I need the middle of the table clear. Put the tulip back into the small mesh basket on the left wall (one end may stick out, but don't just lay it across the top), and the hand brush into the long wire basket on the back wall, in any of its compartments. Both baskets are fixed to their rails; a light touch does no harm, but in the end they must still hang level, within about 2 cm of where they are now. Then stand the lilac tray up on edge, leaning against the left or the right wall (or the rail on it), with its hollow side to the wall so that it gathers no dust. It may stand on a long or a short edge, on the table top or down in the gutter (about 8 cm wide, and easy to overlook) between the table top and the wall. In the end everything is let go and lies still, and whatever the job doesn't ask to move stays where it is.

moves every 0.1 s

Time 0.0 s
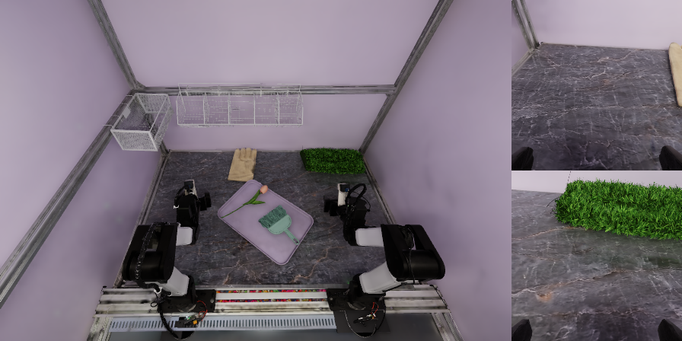C551 R592703382497539592599492506091 L433695383488536593599500513092

R494498493499498500500 L504498496498504501500
R487495486498495499500 L507496492497509501500
R477490473496492499492 L514492486495516502492
R469485466495489498492 L519487481494522503492
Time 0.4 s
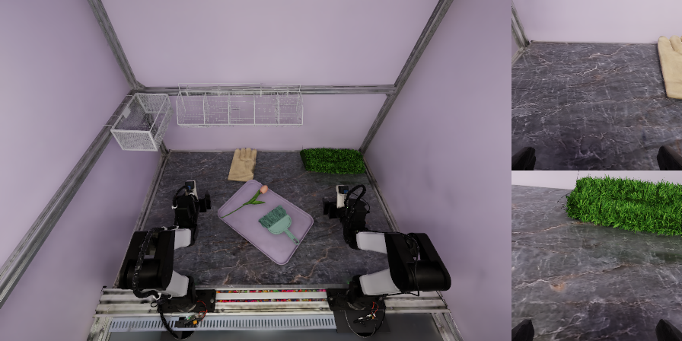C551 R588700377493540591599492511086 L436693380496538592600501504086

R466487460493487498490 L523488478492525504490
R466494457490487497494 L526494476489528504494
R467504454487487496491 L528500475487529504491
R467508453486486496494 L528501475487530504494
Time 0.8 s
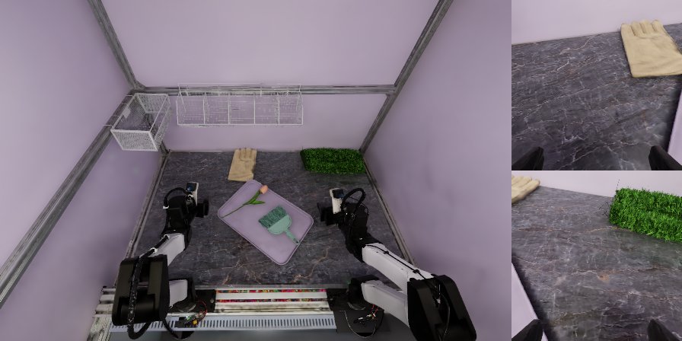C551 R575692365479542588596492526075 L442690374516546587598504480075

R468512452485487495491 L529498476488530503491
R470514452486488495494 L529496476490530503494
R471515453486489495490 L529499474490530503490
R473514455488490495493 L528501473490530503493
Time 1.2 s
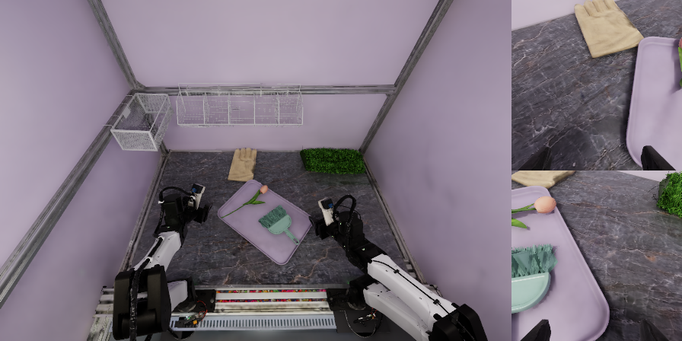C551 R562694351466551579590493544063 L449691368536556574589503455063

R474514456488491495490 L528503472491530503490
R474512458489492496493 L527503472491530502494
R478510462491493497491 L525504473492529502492
R480506467493495497494 L523505475492527501495
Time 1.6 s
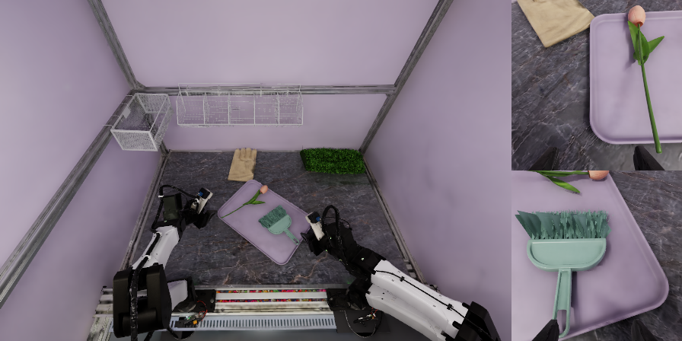C551 R551699336457561566581494559052 L456694361551564557574501433053

R485502475495497498494 L520505477493523500494
R487499480496499499500 L518503480494520500500
R492495489498501500500 L515499484496516499500
R494492494499502501500 L512496489498513499500
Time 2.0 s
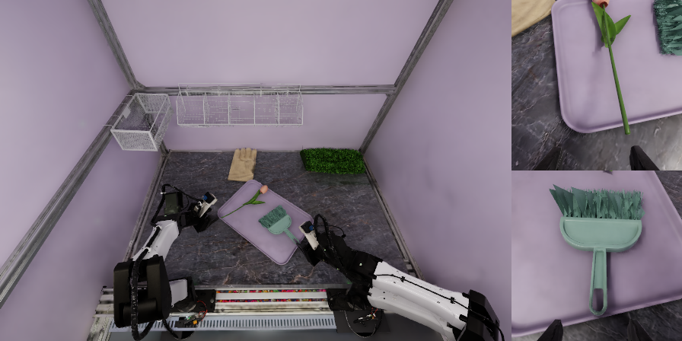C551 R546702328454566560577495564048 L459697356557569545563498423048

R497490500501503502500 L509494493499509498500
R498489503501503502500 L508493495500506498500
R499488505502503502500 L507492497500505497500
R499488505502502502500 L506491499500504497500
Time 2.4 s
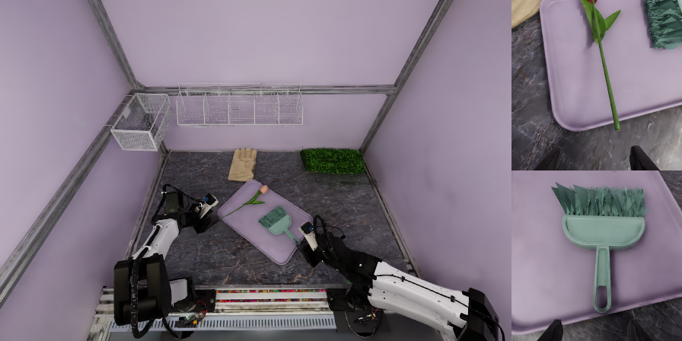C551 R546702327455566559577496564048 L460697354559570541559497420048

R499488505502502502500 L506491499501503497500
R498488505502502502500 L505491500501503497500
R498490504502502502500 L505493500501502497500
R500494503 L503494500
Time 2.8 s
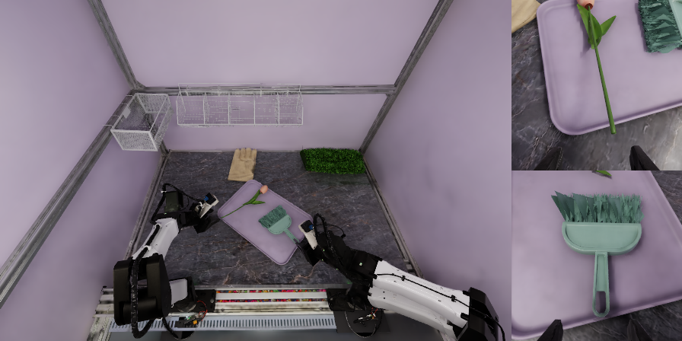C551 R546700328455566561578496562048 L461696354561568540558496418048

R501498501 L502497500
L501498500
hold
hold
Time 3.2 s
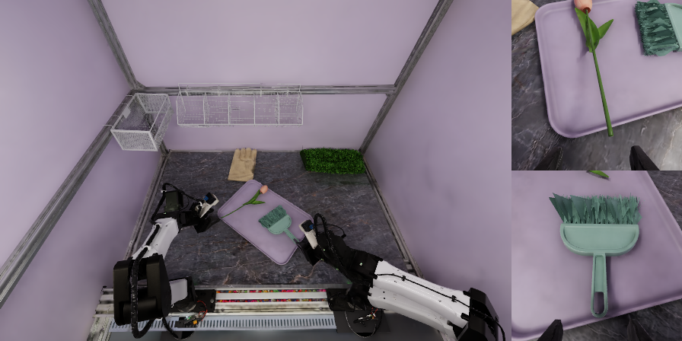C551 R546699328455565561579496562048 L462695354562568539557496418048

hold
hold
hold
R496510505 L505504503499498502500
R493519510 L511509506497496504500
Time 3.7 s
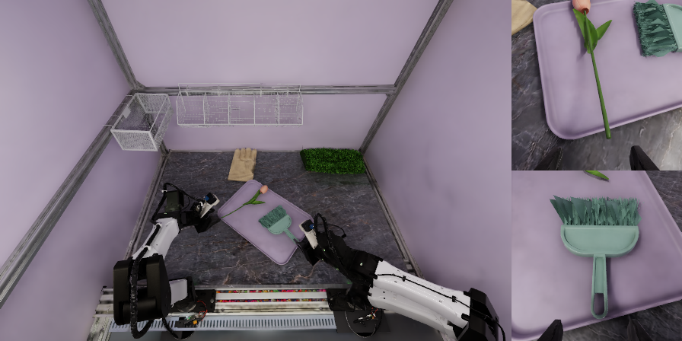C551 R545699329455564562579496562048 L464695354563568538556495417048

R489526515 L514514510496493506500
R489533515 L511519513495490507500
R488529514501499502495 L507522513495488507495
R486520514503498504495 L503523512494488507495
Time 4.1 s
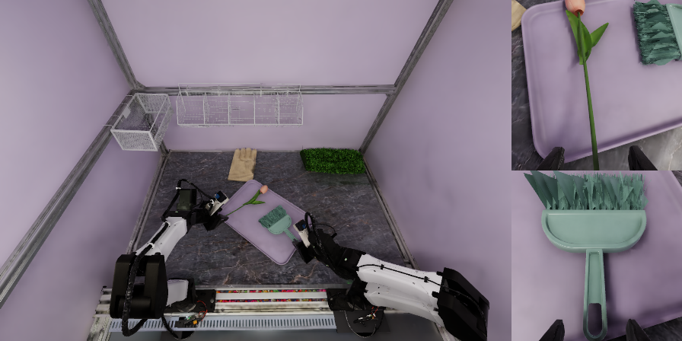C551 R544710333460569560580495560046 L470697356559571538557496418046

R486512513504498505500 L501522510495488506500
R490506509504498505500 L497519507496490505500
R493506506503497504500 L496517506497491505500
R495509505502497502500 L496516504497492505500
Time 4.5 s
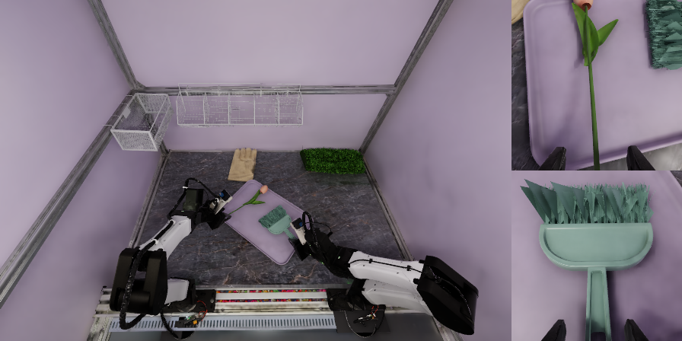C551 R540712337457566562580496559044 L473700359554574539562496422044

R496513503 L497517503497493505500
R497514501 L498517503497493504500
R498512501 L497517504497493504500
R498513502 L497516503497493504500
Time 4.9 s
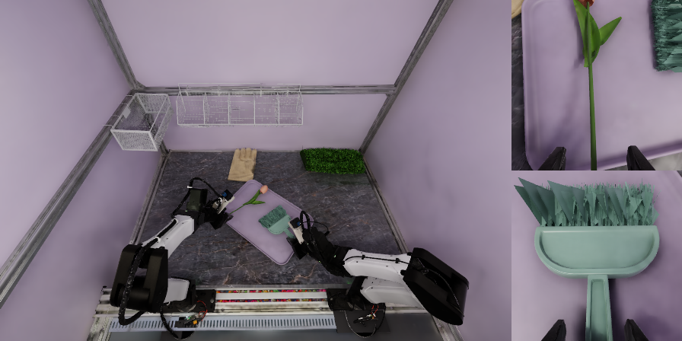C551 R539714338457565562580496560044 L474701360552576539564496423044

R499513501 L497516503497494504500
R500511499 L495513502498495504500
R501507498 L494512502498495503500
R502506497500498500460 L493510502499495503460
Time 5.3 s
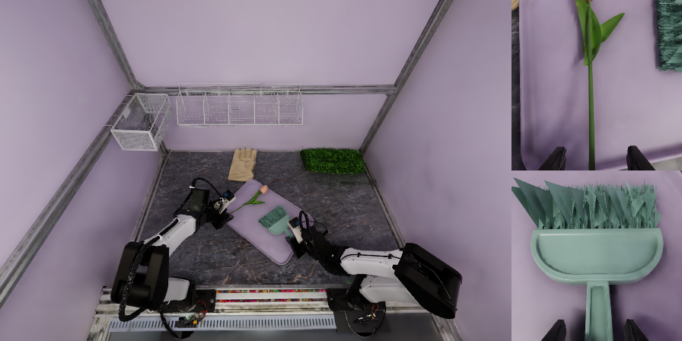C551 R538716339457565563580496560033 L475703360551577539566495425033

R503508496500498500460 L494510502499496503460
R503509495499498499478 L494510502499496503478
R503508496499498499482 L494510501499497503500
R504507496499499498482 L495509500499497503500
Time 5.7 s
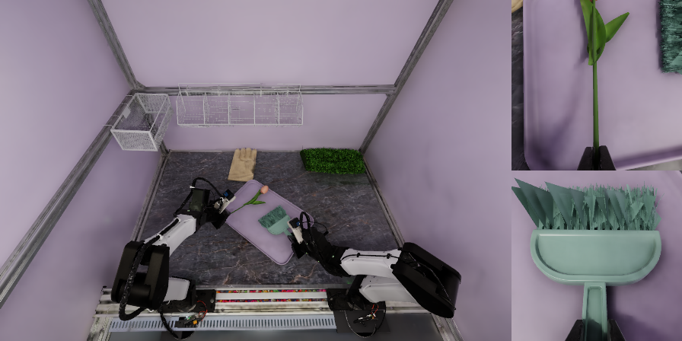C551 R538716339455563563580497560019 L475703361550577540566496425003

R504507496498499498482 L495509499499497502500
R503507496 L495508499498498502498
R503506496498500498490 L495507498498498502498
R504506497 L496506498498498502498
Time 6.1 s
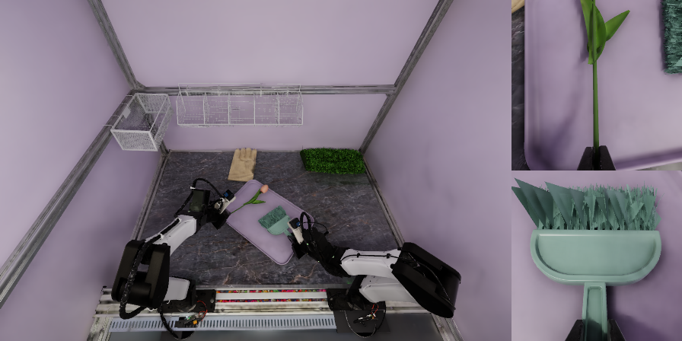C551 R538716339455563563579496561019 L475704361550577541567496426003

R504506497 L497505497498499502498
R503506497 L497504497498499502498
R503506497 L497504497
R503506497 L497504497
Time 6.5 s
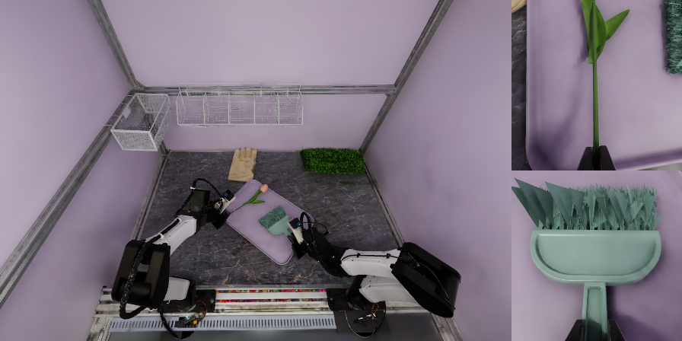C551 R538716339455563563579496561019 L474704361549577541567497426003

R503505497 L497504497
R503505497 L498504497
R503505497 L499504496
R503505497 L499503497
R503505497 L499503497
R503505497 L499502498
R502504497 L499502498
R502504498 L499502498
R502504498 L500502498
R502503498 L500502498
R502503498 L500502498
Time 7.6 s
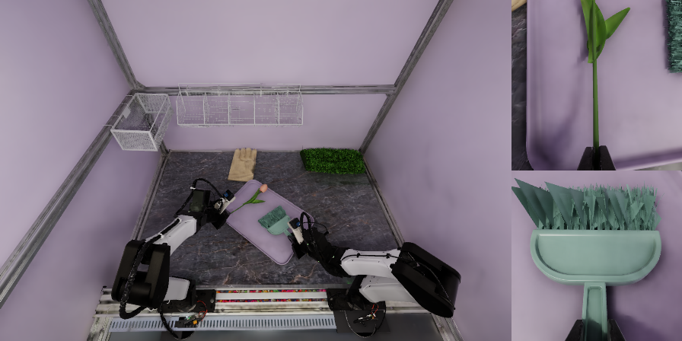C551 R538716339455563563579496561019 L474704361548578541568497426003

R502503498 L499501499
R502503498 L501500499
R502503498 L502498500
R503503499 L502498500
R503503499 L502498500
R502503498 L502498500
R502503498 L502498500
R502486498498501503490 L502482501504497500498
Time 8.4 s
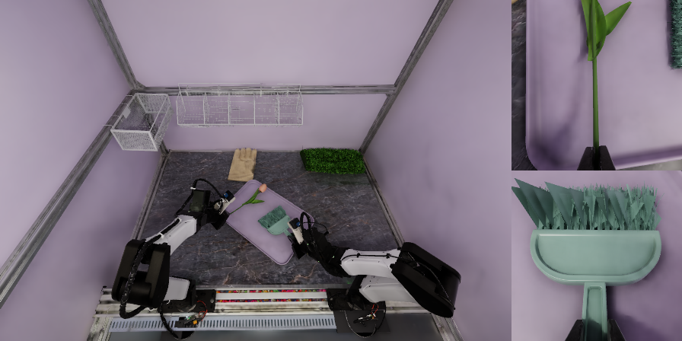C551 R538716339455563563579496561019 L473705361547579540568497427003

R502468498497502507490 L502466501508493501498
R500450502496503512490 L497448501512489503498
R495435511496504517490 L494435503515486502498
R487420523498505524490 L490426505518485501498
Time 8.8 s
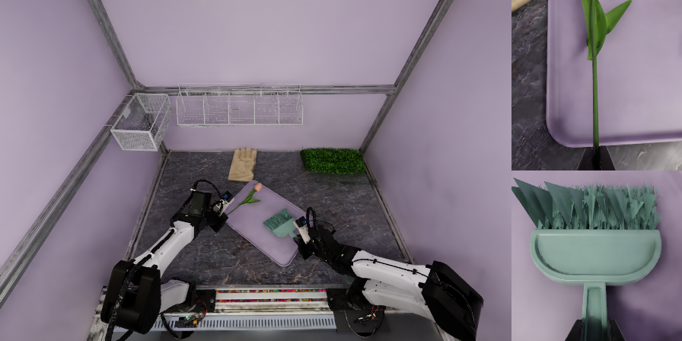C551 R543713336457570557581502558019 L471699356538581545573503432003

R481426524504503523490 L494438510516489499498
R477417529507503527490 L492434510518489499498
R477429525509501524490 L496449511515493498498
R478433526512501521490 L501456511513495496498
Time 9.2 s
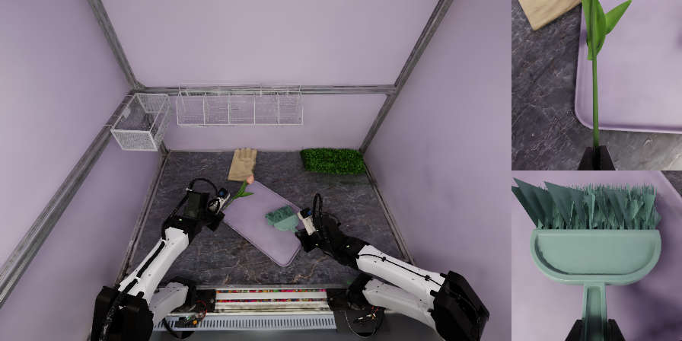C551 R544704338453571552584518551019 L467688355527579555580513441003

R477416532514501526490 L497442509517494496498
R477420531515501524490 L500446510516495496498
R477421532517501522490 L502447512517497495498
R478432526519499519490 L506456514515499494498
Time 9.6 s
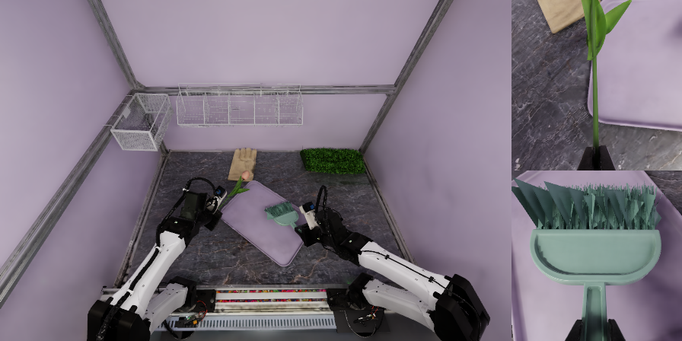C551 R543699340449569551584526548019 L464683354522578559582517446003

R479418531516501523490 L500446509517496496498
R480418532517502522490 L501446510517496495498
R481420532519502521490 L503447511517497494498
R481432526519500518490 L505455513515499493498
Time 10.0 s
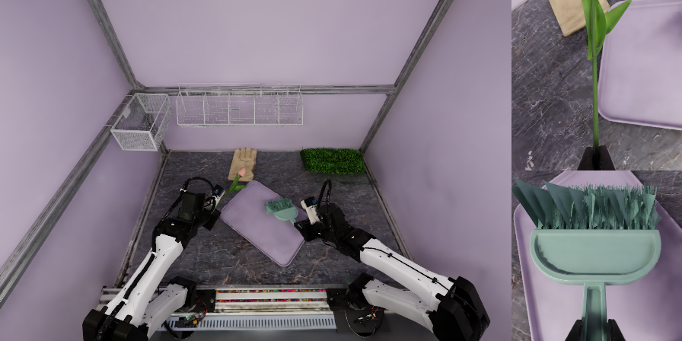C551 R542693342446567551583532546019 L463678353519576562584521449003

R483419531517502522490 L499444508517496495498
R483419531517502522490 L500445508517496495498
R483420531519501520490 L502445510518497494498
R483431525520499517490 L505455511516499493498
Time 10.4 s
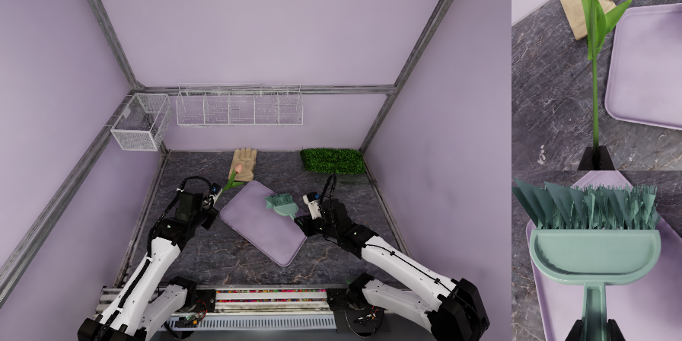C551 R542688345443564552582538543019 L461673352515574565585524453003

R484418530517501521490 L499444506517496495498
R485419531518502521490 L500445506517496495498
R485420530519502519490 L501446508518497495498
R485431523520500516490 L504455509516499494498
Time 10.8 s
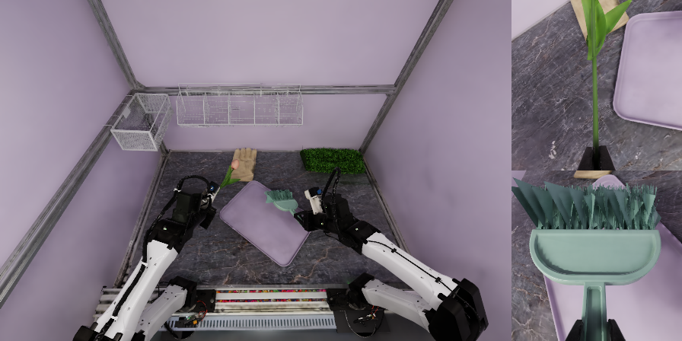C551 R541683347441562552581544539019 L459668351512572569586527457003

R485415529518502521490 L497444505517496495498
R486415529519502521490 L499445505517496495498
R486417529521501519490 L501446507518497494498
R487429522521500516490 L504456507516499493498
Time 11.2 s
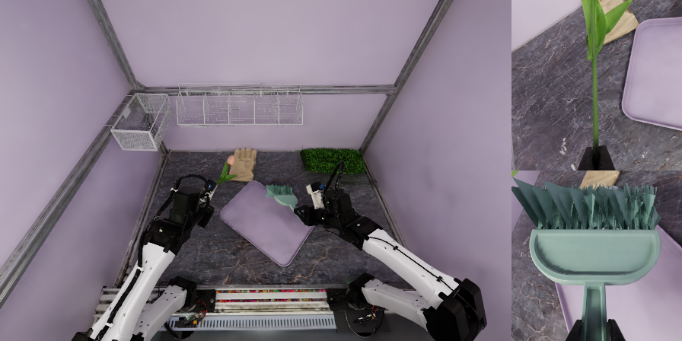C551 R541678350439559552579550536019 L457663350508569572587531461003

R487414528519501521490 L497444503518496495498
R488414528520501520490 L498445503517496495498
R488417527521501519490 L500446505518497494498
R489428520522500515490 L503455506516499493498
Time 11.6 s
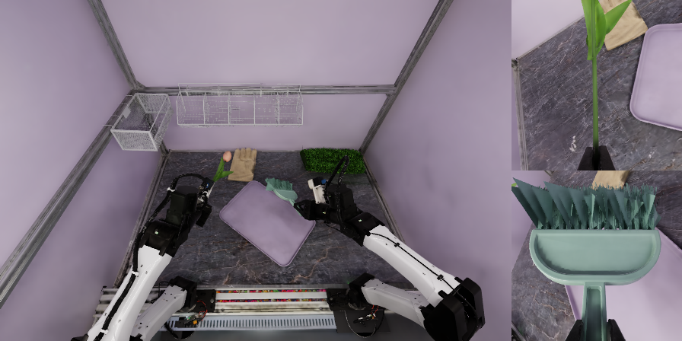C551 R540673352437556553577555533019 L455658349504567574587534465003

R489413526520502520490 L496444501518496495498
R489413526520502520490 L498445502518496495498
R490416525521501518490 L500446503518497494498
R491427519522500515490 L502456505516499493498
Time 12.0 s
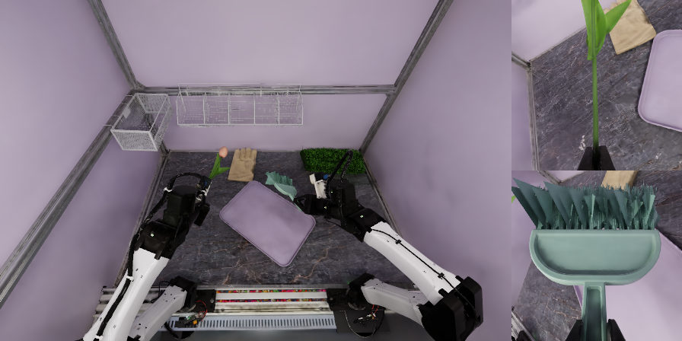C551 R540668355435553554574560530019 L453653348500564577588537469003

R491412524520501520490 L495444500518495495498
R491413525520502519490 L496445501518496494498
R492415523522501518490 L498446502518497494498
R493426516523500515490 L501458503515498493498
